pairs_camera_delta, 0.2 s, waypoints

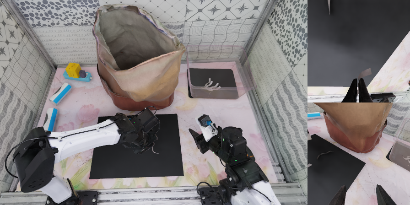R 167 99 740, -47 -42 78, 82 -54 20, 43. L -13 177 795, 34 42 84, 80 -60 -3, 2. Camera 850, -3 -54 -84

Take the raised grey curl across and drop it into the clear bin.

R: position x=-71 y=+59 z=-24 rotation rx=+1.9 ry=-11.9 rz=-25.3 grip=+1 | L: position x=+0 y=-10 z=-10 rotation rx=+1.2 ry=+5.5 rz=-2.4 grip=-1
